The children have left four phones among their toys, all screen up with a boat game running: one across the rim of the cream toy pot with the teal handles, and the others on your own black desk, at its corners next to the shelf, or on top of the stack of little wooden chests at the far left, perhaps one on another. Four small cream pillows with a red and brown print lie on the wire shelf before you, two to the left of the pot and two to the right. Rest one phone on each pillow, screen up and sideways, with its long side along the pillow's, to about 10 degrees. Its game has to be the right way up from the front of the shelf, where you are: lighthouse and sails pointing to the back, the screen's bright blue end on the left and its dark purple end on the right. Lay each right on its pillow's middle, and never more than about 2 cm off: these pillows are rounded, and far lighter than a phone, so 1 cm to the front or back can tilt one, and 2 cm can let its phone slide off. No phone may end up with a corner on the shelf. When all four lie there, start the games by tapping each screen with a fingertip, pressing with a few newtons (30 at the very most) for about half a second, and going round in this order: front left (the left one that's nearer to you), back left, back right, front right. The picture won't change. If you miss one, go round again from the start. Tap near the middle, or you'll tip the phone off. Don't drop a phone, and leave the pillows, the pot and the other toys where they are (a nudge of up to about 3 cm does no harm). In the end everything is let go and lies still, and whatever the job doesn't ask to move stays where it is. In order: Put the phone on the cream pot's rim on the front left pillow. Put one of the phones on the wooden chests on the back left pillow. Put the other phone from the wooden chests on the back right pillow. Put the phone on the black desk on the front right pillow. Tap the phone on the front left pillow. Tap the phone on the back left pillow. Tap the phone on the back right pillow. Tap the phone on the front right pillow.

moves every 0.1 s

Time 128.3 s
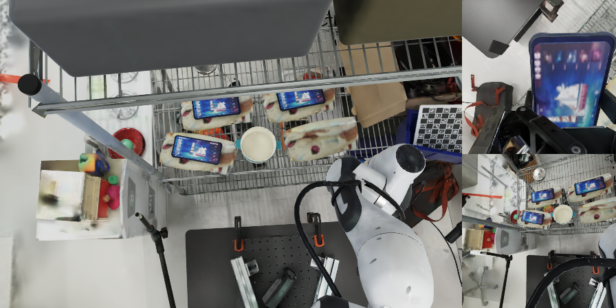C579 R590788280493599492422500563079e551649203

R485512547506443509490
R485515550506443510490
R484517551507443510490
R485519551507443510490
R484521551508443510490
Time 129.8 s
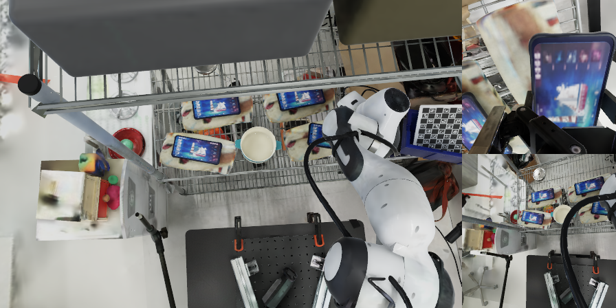C579 R583800318486599496486494401079e566671225

R486547523507465507490
R486550521506475506490
R487543517504486505490
R488536515504492505490
R488526514504496504490
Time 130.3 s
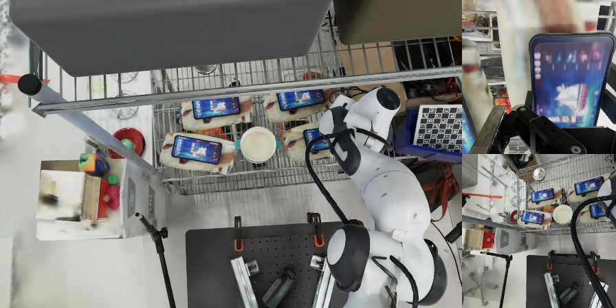C579 R582813322484599494516496401079e570681230

R488518512504497504490
R488513511504497503490
R488511510504498503490
R487511509504498504490
R487512508504498504490
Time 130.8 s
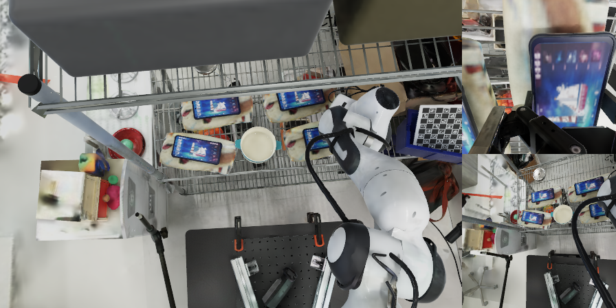C579 R581815323483598495518498402079e570683231

R489511506503498503490
R492509504502499502490
R496505503
R498500502
R500498501
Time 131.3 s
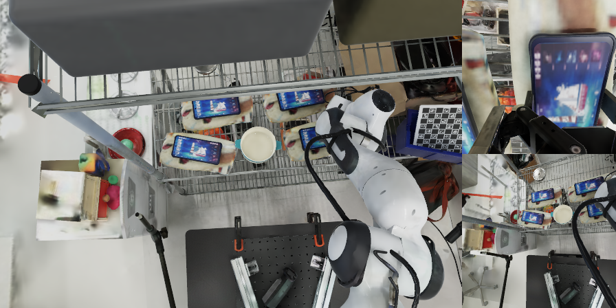C579 R579818325482598497519500402079e571685232

R500497501
R499498500
R499499499
R498499499
R499499498
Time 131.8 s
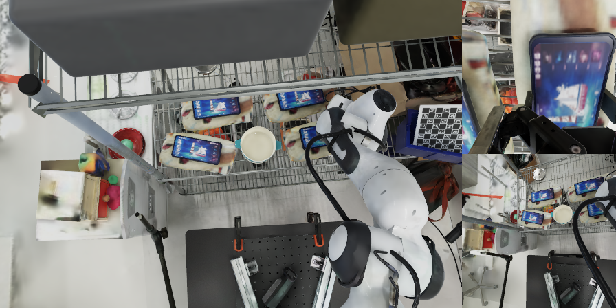C579 R579817325481598497519501402079e571685232

R499499498
R499499498
R499499498
R499500498499500500514
R499500498499500500510
R499500498499500500510
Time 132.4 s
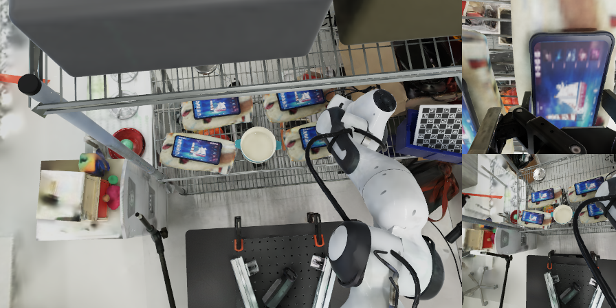C579 R579817325481598497519501402087e571685232

hold
R499492498
R499484498
R488465496
R477450494
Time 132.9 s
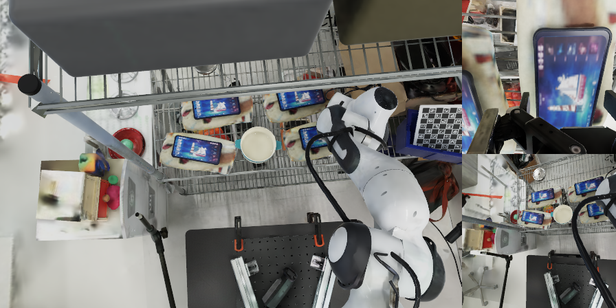C579 R578813326481598498519502402089e570682231

R452449489499503499500
R433455484498506497500
R418469478497509495500
R411481477498511493500
R412490478499512492460
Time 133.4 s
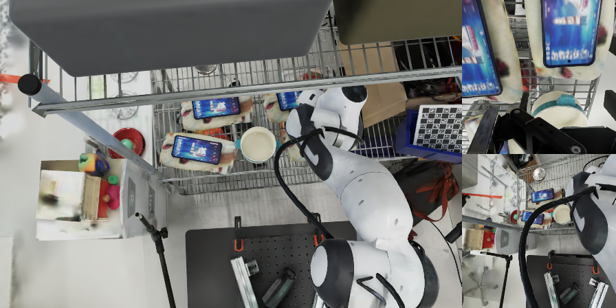C579 R554799325482598497515500401089e560670227

R415495479500512492460
R420497481500512492460
R424497483501513491460
R427497485501512490460
R427497487502512490460
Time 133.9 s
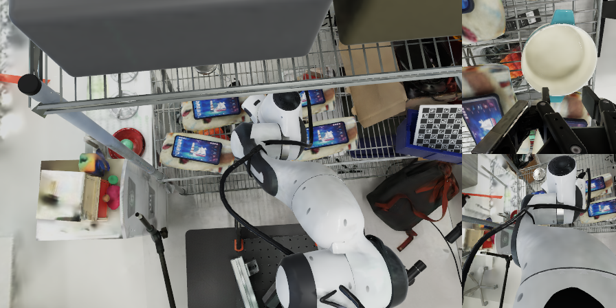C579 R514797318488599496501496400040e542665225

R426498489502512490460
R426499490503512490467
R425503492503512491477
R424505496504512491487
R432516500504510492500
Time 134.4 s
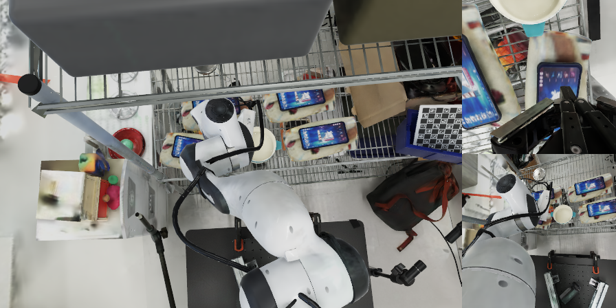C579 R481796311495600497488497401001e527665224

R440528504503508493500
R461540508502506495500
R478547512502504496500
R494542515503503497500
R501535517503502497500
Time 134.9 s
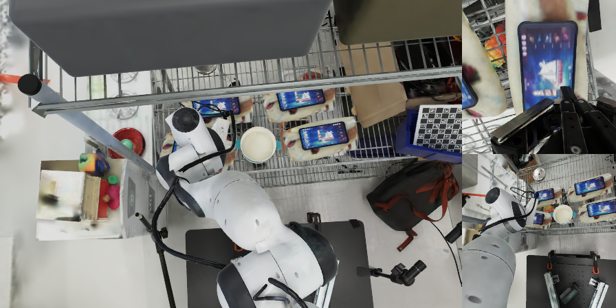C579 R467807308498600497484496401001e518672227

R503523516504502497500
R502513514504502497500
R500507513504501498500
R500505511504501498500
R501505510504501498500
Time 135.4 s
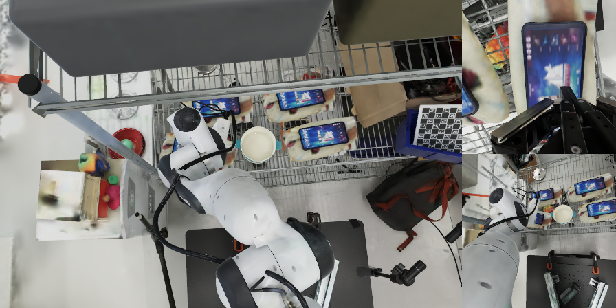C579 R467809310498600497483497401001e518675229

R501506509503501498500
R501506508503501498500
R500506506
R500504504
R500502502
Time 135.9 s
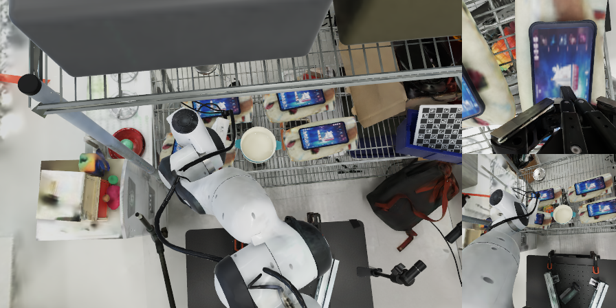C579 R467811312500600500482500402001e517676229

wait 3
R500499499
R501499498
R501499498
R501499498
R501499498
R501499498
R500503499
R500507500
R500512499
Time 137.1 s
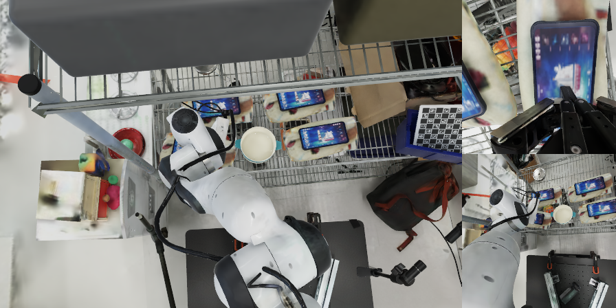C579 R467812312500600500482500402001e517677230

R501516499
R500518500
R500518501
R500515501
R500515500
R500515500
R500515500
R500502500
R500489500
R502479506
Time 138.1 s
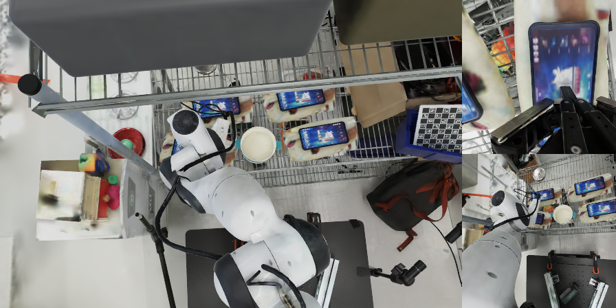C579 R467813312500600500482500402001e517678230

R503471511
R510460533500495500500
R518453551501490500500
R525457568502483500500
R529467577503479501500
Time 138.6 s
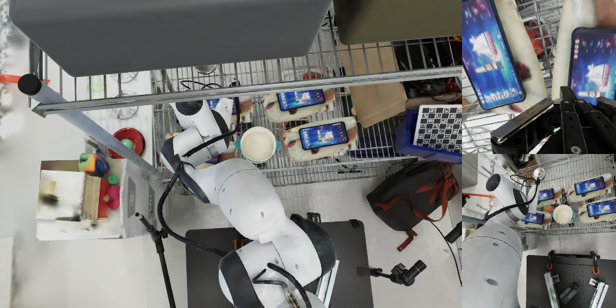C579 R473801328500600505491505401001e519679232

R527490575503478501500
R524510572503478502500
R516529559502483502500
R510539549501487502500
R504539534500492502500
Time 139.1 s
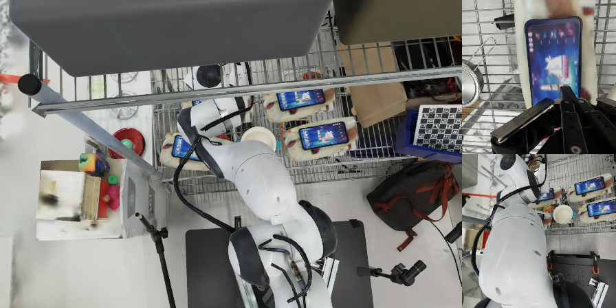C579 R483804348499599511510511401001e523692239

R499534525499494502500
R497522516499496502500
R497512511498497502500
R497505505498497502500
R499507498498497502500
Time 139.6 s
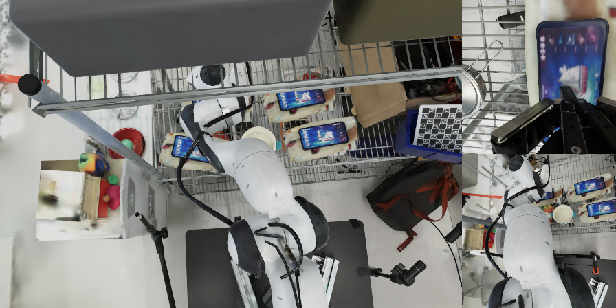C579 R483813354499599512513512402001e523704243

R500511493498497502500
R501514488498498502500
R501514488498498502500
R501514489498498501500
R501501488497498501500
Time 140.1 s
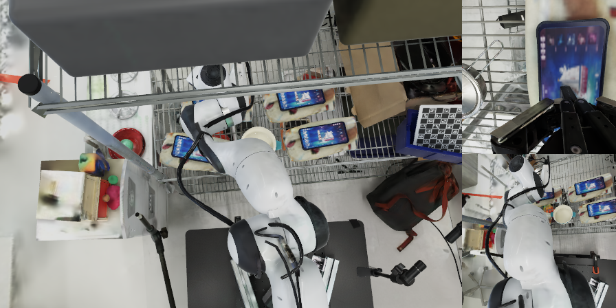C579 R483814354498599512513512402001e523704243

R501489488497498501500
R506480489497498501500
R511471490497498501500
R534461494497497501500
R555453496497497501500
R574456496496496500500
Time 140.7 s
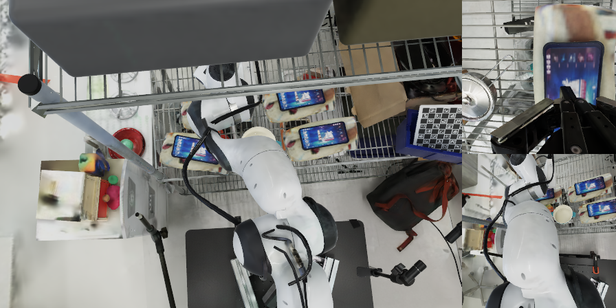C579 R492806357499599514513514402001e527699242

R583461495496496500500
R584471493496496500500
R581478492496496500500
R578484493496495501500
R576487494496495501500
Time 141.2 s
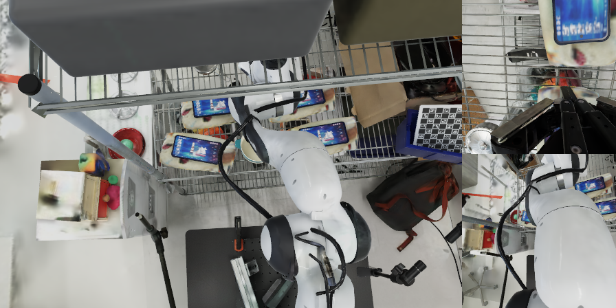C579 R524799360502599513515513402001e540692241

R576492496496495501500
R575497498496495501500
R567507501497496502500
R559518504498496502500
R539528505498497503500
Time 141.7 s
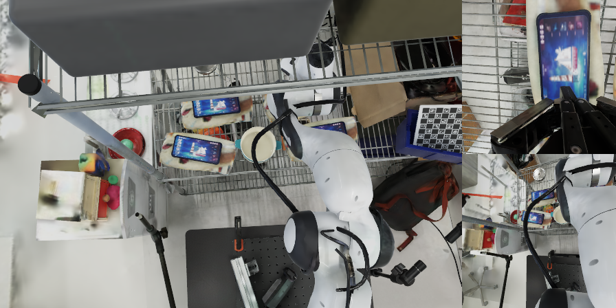C579 R556801360504599511517511402001e552694241

R522534505498497503500
R507529506499497503500
R499521507500497503500
R497508507500497503500
R497500508501498502500
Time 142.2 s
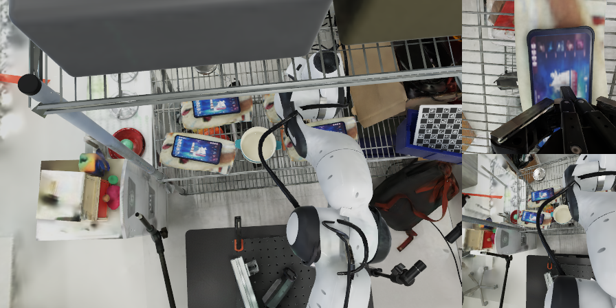C579 R560812360503600509518509402001e554703243

R497495507501498502500
R497494506501498502500
R498494505501498502500
R498495504500498502500
R498496503
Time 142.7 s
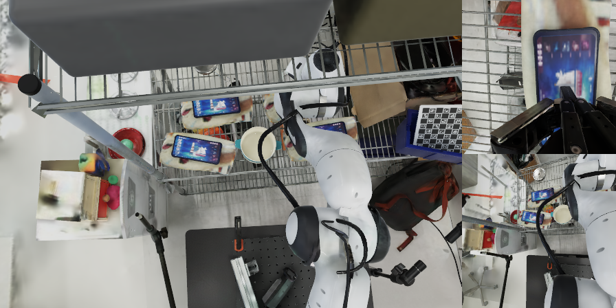C579 R560811362503599511519510402001e554703243

R497498501
R497500499
R498500498
R499500498
hold
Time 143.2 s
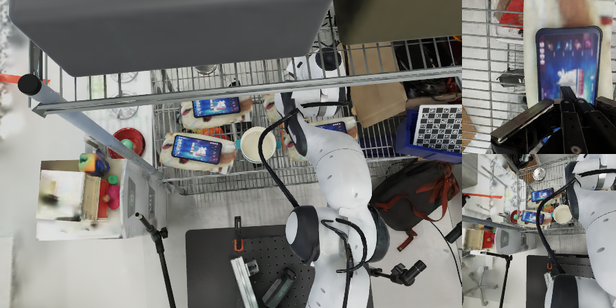C579 R560811362501599510520510402001e554704244

hold
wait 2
R499505500
R499509501
R499513501
R500516500
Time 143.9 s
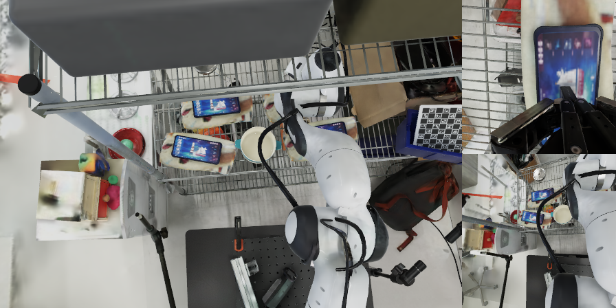C579 R559813361501600509520509402001e554705244

R500516500
R501515499
R501515499
R501515499
R501515499
R501515499
R501501499
R501488499
R504479494
R508470488
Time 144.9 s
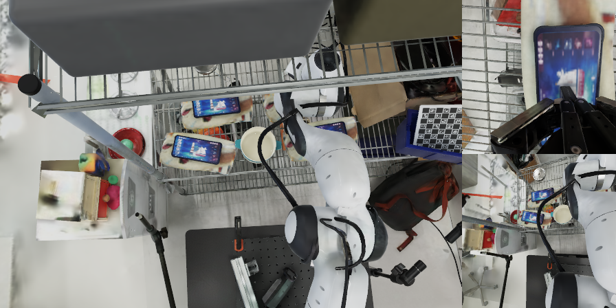C579 R560813362501600510520509402001e554704243

R520461467498500500500
R531454447496501501500
R537460425493501501500
R538467410492501501500
R530489408493501501500
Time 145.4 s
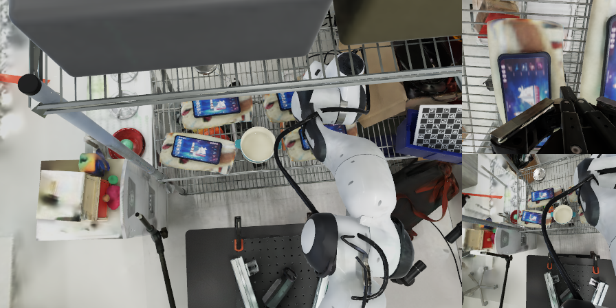C579 R571804350501600504518504402001e560690238

R522507412495501501500
R512521430
R506528446
R501521465
R500513479
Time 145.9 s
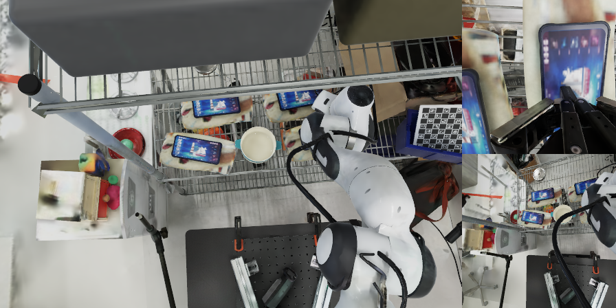C579 R577813328499600498517498401001e565681232

R501505488
R501506489
R501509489
R501513489
R501513489
R501512489
R501500489
R501487489
R501475489
R501463489
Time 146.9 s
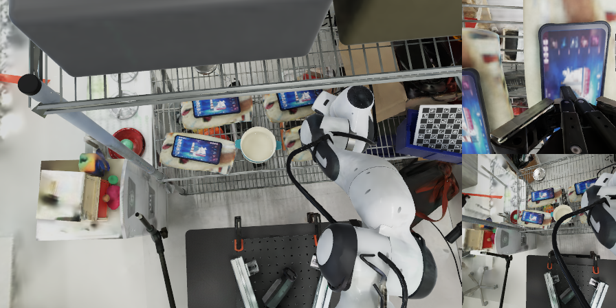C579 R577814328499600500517500401001e565680232

R501465488
R500471487
R499480485
R498487485
R498490486
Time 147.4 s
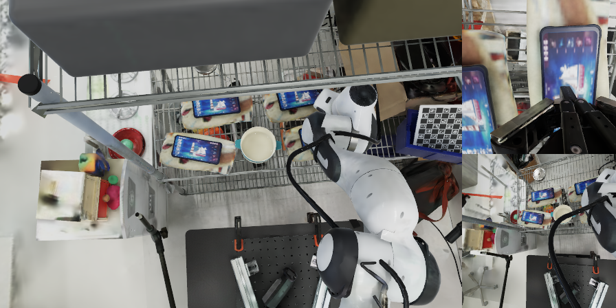C579 R578807328500600500517500401001e564676230

R498490487
R499490489
R499492491
R499495494
R499499497
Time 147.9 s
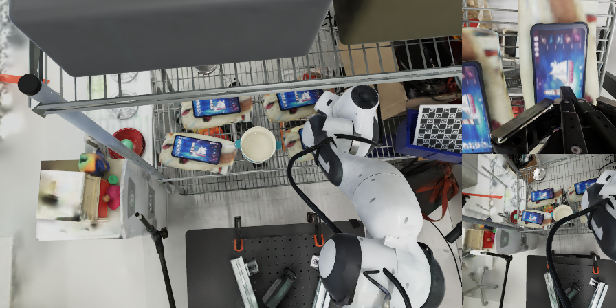C579 R578804325500600500517500402001e564673228

hold
R500503502
R501503503
R502502503
R502502503
R502502503
R501502503
R501502503
R501502503
R501494497500500500540
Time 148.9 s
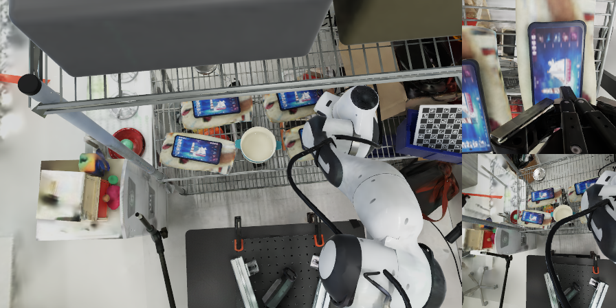C579 R577804324500600500517500402002e564672227

R502487492500500500540
R502470478500500500540
R501453465500500500540
R500442454500500500540
R498437447500500500540
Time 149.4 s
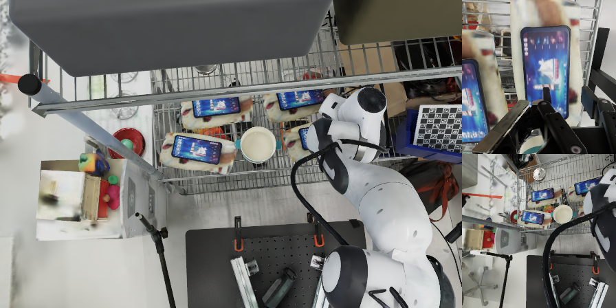C579 R579795319500600501517501402047e564666221

R496446451499500500540
R494459457499500501536
R493475468499500501527
R493487478499500501517
R494495484499501502508
